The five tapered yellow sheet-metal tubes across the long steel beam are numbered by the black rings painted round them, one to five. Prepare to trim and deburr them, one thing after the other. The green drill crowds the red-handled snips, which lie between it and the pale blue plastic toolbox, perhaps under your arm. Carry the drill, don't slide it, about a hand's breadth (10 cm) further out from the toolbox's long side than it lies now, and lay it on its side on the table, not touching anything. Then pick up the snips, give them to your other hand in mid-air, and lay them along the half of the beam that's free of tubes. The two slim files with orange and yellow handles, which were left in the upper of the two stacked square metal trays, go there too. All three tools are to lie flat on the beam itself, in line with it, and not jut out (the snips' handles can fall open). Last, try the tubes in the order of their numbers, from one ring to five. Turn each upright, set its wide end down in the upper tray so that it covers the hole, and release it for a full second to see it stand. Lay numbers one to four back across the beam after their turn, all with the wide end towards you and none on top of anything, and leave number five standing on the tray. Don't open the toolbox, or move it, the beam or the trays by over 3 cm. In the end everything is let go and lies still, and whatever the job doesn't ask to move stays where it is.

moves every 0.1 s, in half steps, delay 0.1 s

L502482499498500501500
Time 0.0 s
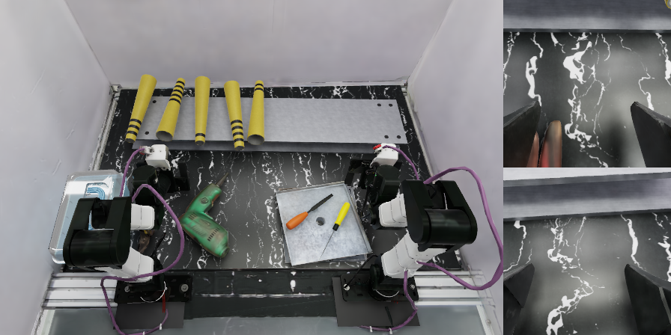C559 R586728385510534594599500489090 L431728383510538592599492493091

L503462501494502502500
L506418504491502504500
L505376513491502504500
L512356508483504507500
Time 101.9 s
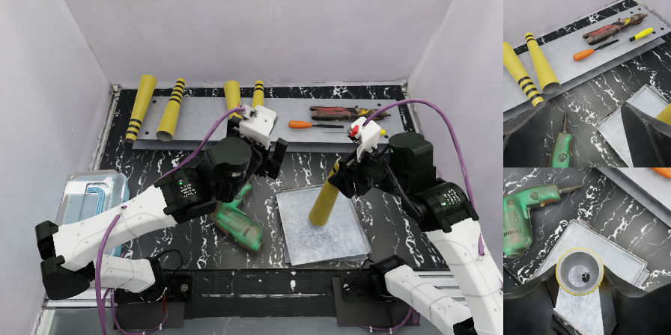C559 R543667347441552562575508566035 L503649356549519585586504450072

R472454520468500522490
R467460535469500524490
R462470539466500523490
R464468539471500523490
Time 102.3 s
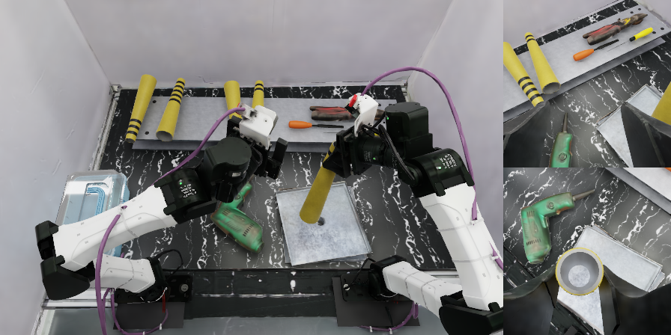C559 R539661353437556554575524562035 L503649356549519585586504450072

R459474554471502523490
R460480555469502524490
R458476556471500523490
R457476563469500524490 L502508504
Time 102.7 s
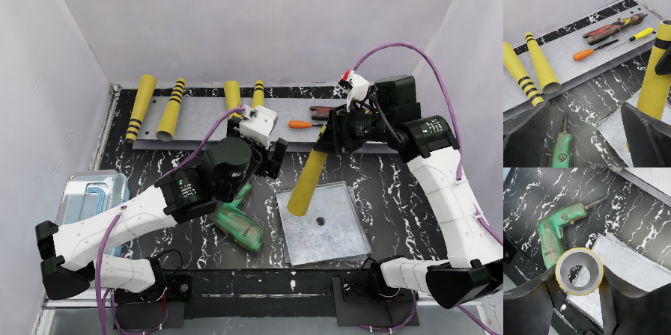C559 R534658363433558547573538556035 L503649356549519585586504450072

R457480563467502525490 L505518507
R458480556467502525490 L506524510
R460480551469502524490 L509528516
R466482538472500520490 L510522520
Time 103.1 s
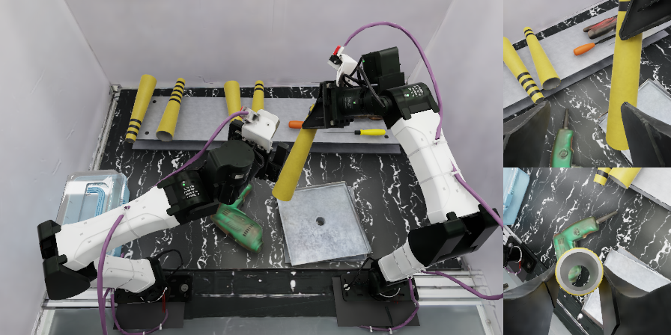C559 R529657376429558541570551549035 L504653356549522585586506449072

R471482529475500519490 L510516520503500492500
R475484519477500518490 L507508523505498491500
R479486513480500515490 L507500521505498491500
R484488502483498511490 L505494517507498491500
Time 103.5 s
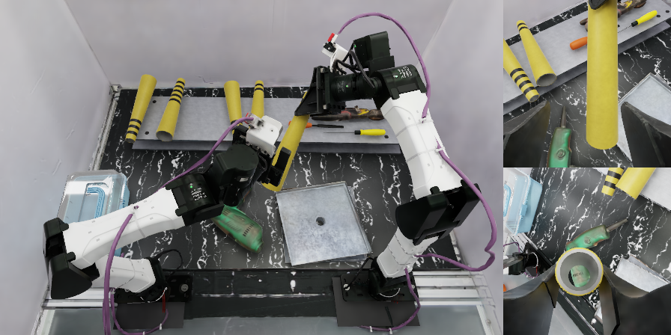C559 R525656384426557536567560543035 L505659357549523584585506448072

R486488502485498511490 L505492517505498491500
R487490499485498511490 L502492516505498491500
R486490502485498511490 L503492518505498491500
R486492504485498511490 L501496517506498493500
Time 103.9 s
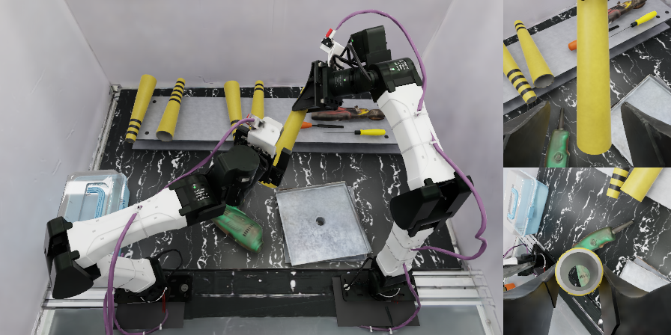C559 R523655386425556534566563540035 L506661358550523584585506448072

R487492505487500510490 L502498516506498493500
R489492500487500510490 L502494514506498493500
R491492495490498508490 L500488515506498493500
R494492490492498508490 L499484513506498493500
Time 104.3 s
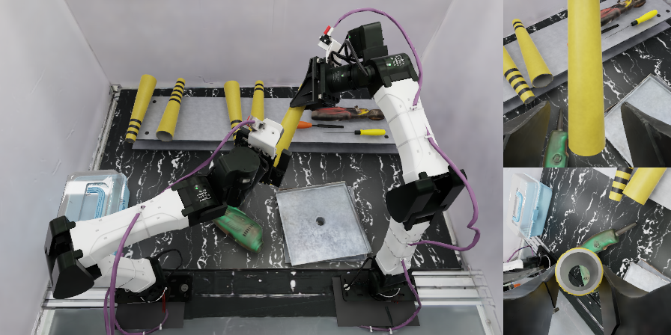C559 R522655388424556533565566538035 L507663358550523584585505448072

R494492490492498506490 L499482513506496493500
R495492489492498506490 L498484512505496496500
R495492489493498505490 L498486512505498496500
R495496489493498505490 L496486510505498496500
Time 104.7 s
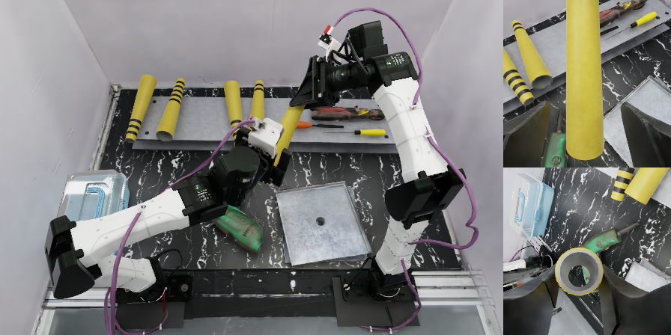C559 R522654388423556532564567537035 L507663359550522584585505448072

R497498493495498504490 L497486508505498496500
R498498494 L499490503
L500496500
hold
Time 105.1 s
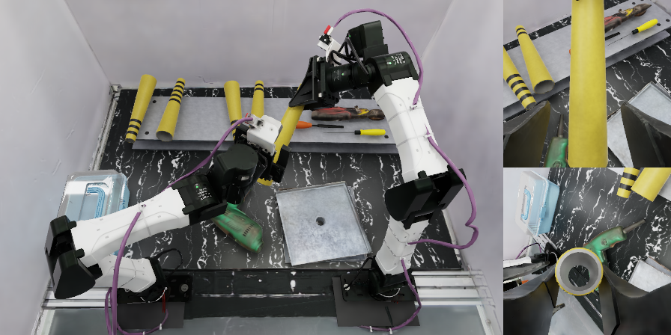C559 R521653387422555530562569536035 L507661360549519585586504449072

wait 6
L509520516496500502500
L520540533495500504500
L528554542495500504500
L535564544495502504500
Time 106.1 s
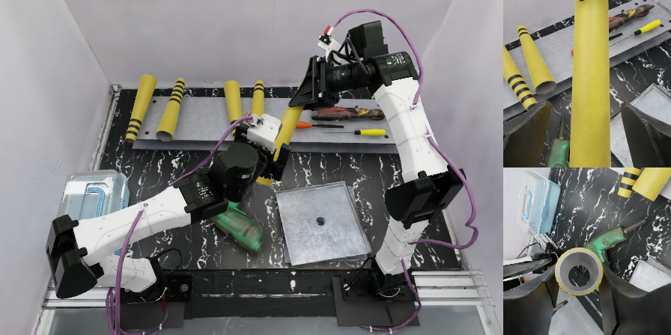C559 R521653387422555530562569536035 L507663363548520585587505450072

L531550533
L525528524
L518506517
L515498509
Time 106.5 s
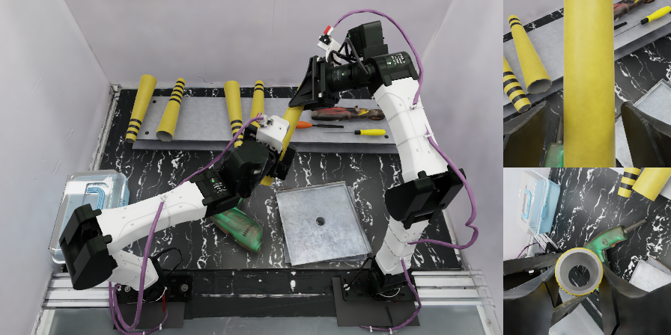C559 R521654387422555530562569536035 L510671368548524585586506450072

L510500504
L509502505
L508504503
L508506503
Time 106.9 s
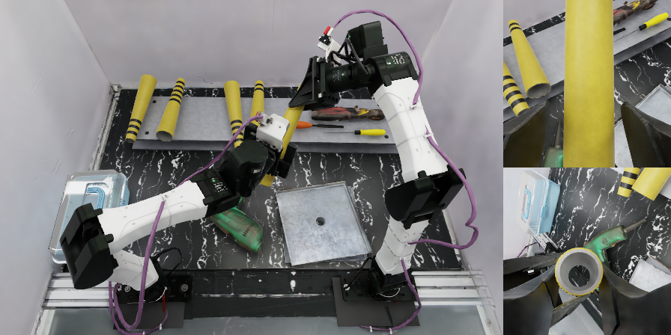C559 R521654387422555530562569536035 L511671368548522585586505450072

L506506504
L503502503
L501498502500500500460
L500496500500500500460
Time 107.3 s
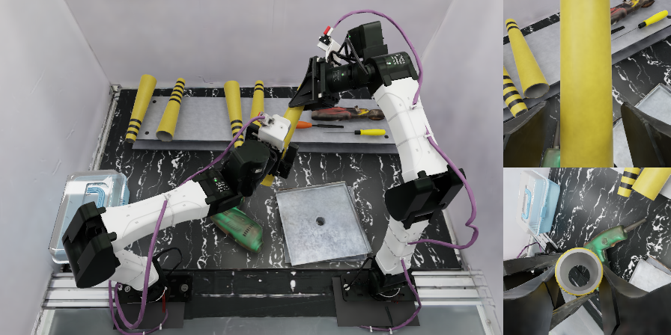C559 R521654387422555530562569536035 L512672369549523584586505449067

L500496500500500500460
L500496500500500500460
L500496500500500500460
L500496500500500500460
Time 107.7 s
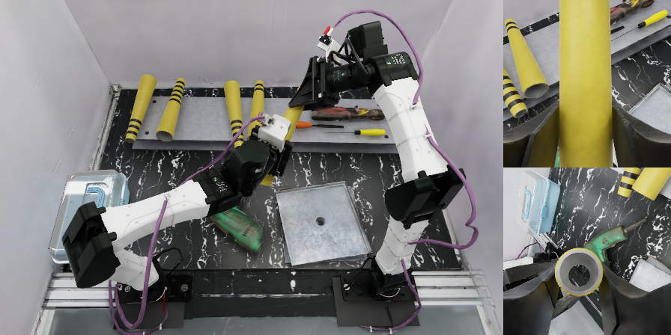C559 R521654387422555530562570536035 L512672369549523584586505449047

L500496500
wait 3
R500500500502500499538 L500496500
R500500500502500499538
R500500500502500499536
R500498500502500499505 L502492499
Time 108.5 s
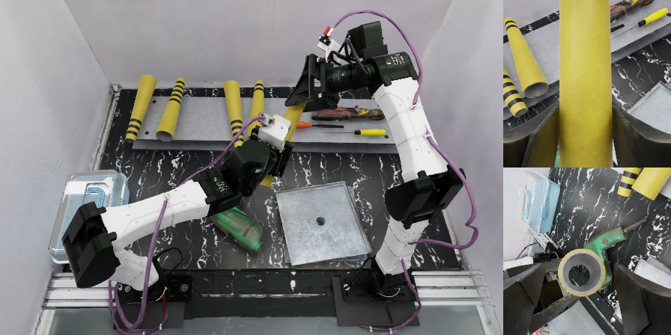C559 R521654387422555530562570536070 L512672368549524584586505448047

L503490501
L503490501
L503492501
R512494488 L500494500
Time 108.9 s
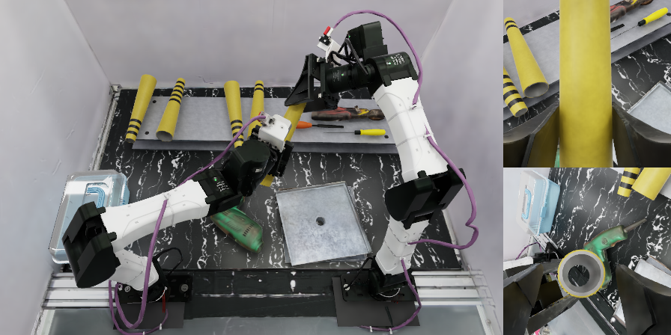C559 R521654387422555530562570536072 L512672368549524584586505448047

R525490477 L500496500
R543484456 L500496500
R558478441 L500496500
R554482437 L500496500
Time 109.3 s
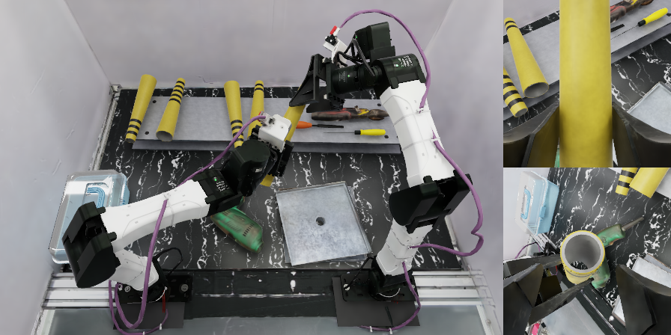C559 R527651384423554533564568536072 L512672368549524584586505448047

R553484428494496500500 L486500512496496500490
R552490427492494501500 L471504525489492500490
R544500434487494501500 L467506529487492501490
R534502447487492501500 L451516538482488503490
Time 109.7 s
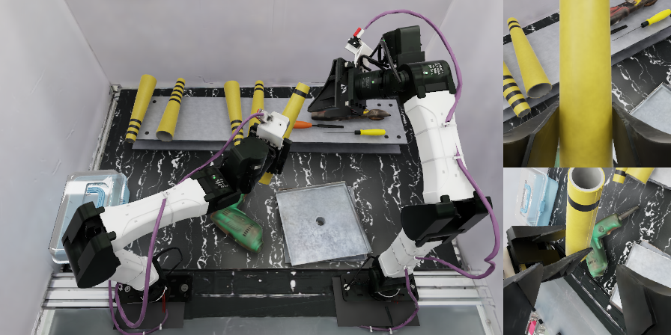C559 R535647376423554536564567537072 L510671371547524585587505450047

R522504454487492501500 L443528541474488506490
R516506461488492503500 L436534544471486508490
R510504472491494504500 L429538549466484507490
R504500479493494503500 L430544546464484508490
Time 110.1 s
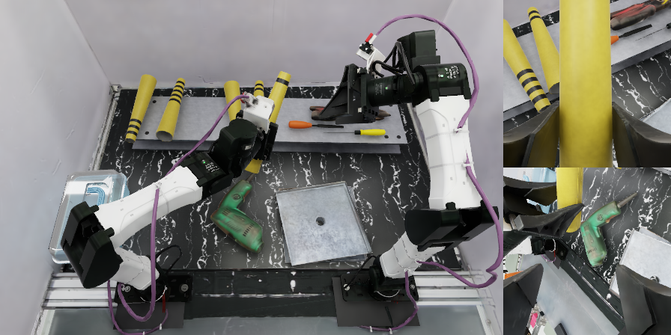C559 R539646371424555534565567536072 L501671379540531586590502457047

R497502482493494503500 L431548544463486509490
R495506489491494504500 L431550542461486510490
R496506491493494503500 L430548540460486508490
R494506492493496503500 L430548540460486508490
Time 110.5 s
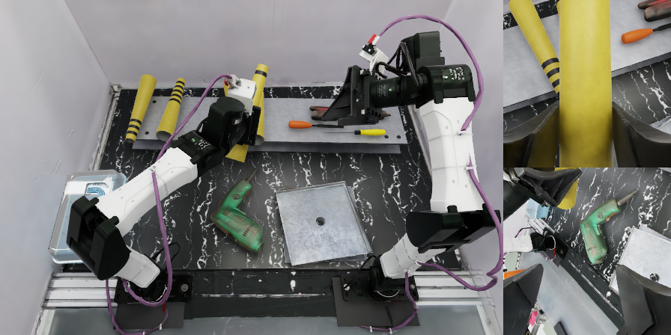C559 R540646369423555534564567537072 L489674389530543585594500466047

R496506495493496503500 L429548538460486508490
R497506499494498502500 L428548536460486508490
R498506501 L429548533460484508490
R500506504 L429546533460484508490
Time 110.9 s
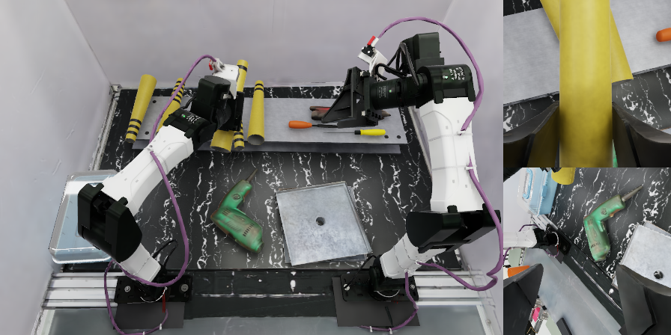C559 R540646368422555531563569537072 L478677399521556580597499475047

R500506506 L427546532460484508490
R500506506 L427546532459484506490
R500504506 L425548529459484506490
L427548528457484507490
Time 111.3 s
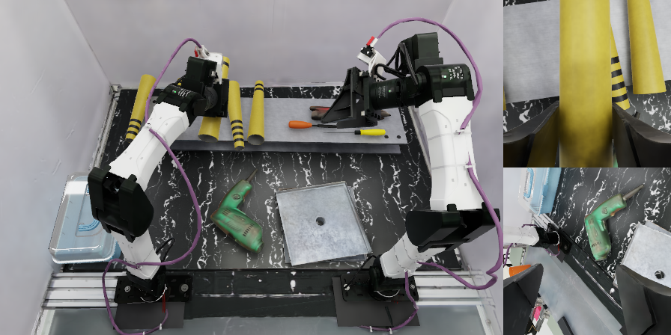C559 R539646368422555530563569536072 L467680409513567574599498485047

L428548525457484507490
L437564520460486508490
L443582513462488507490
L456582499466492506490
